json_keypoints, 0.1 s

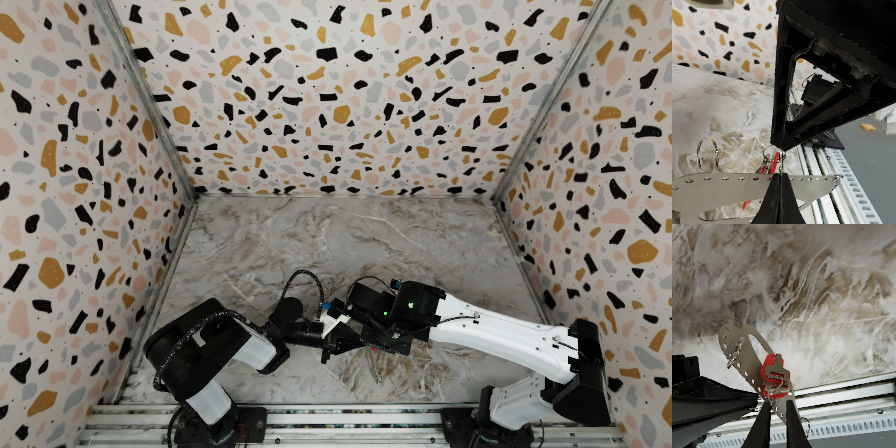R 145 -52 163, 22 6 -97, -28 -95 -12, 12. L 145 -16 138, -14 -99 -6, -95 11 30, 2. Camera -121 57 875, 64 -1 -76, 0 -100 2
{"right": {"points": [118.9, -59.1, 280.3, 149.5, -36.9, 165.3, 140.5, -67.5, 161.5]}, "left": {"points": [161.5, 102.5, 146.2, 135.1, -15.0, 141.6, 155.5, -17.3, 135.2]}}

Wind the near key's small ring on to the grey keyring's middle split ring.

{"right": {"points": [135.1, -63.4, 282.8, 137.8, -32.3, 165.9, 129.6, -62.6, 161.9]}, "left": {"points": [162.4, 106.5, 136.9, 126.7, -8.3, 130.4, 146.0, -12.4, 127.6]}}
